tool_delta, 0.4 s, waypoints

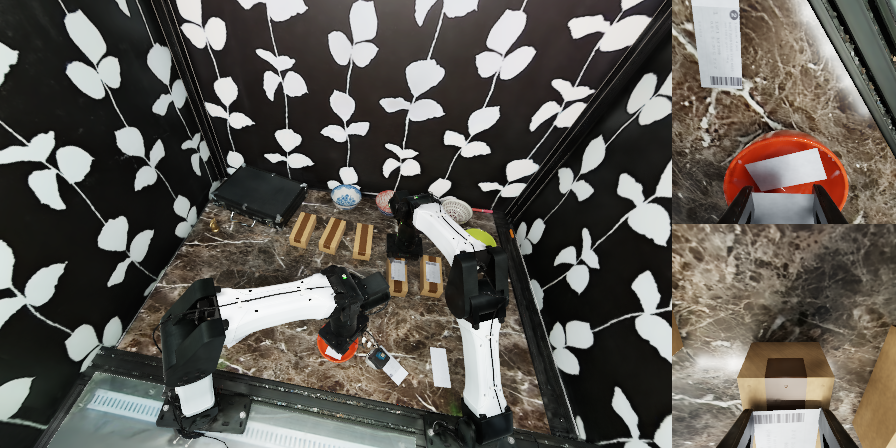R 219 738 472, 0 100 -1, 99 0 -13, 40. L 46 705 216, 10 99 -10, -70 0 -72, 40. Camera 797, 2 77 64, 100 -3 0

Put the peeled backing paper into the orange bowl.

R500499493501503499511 L497501525499500500487
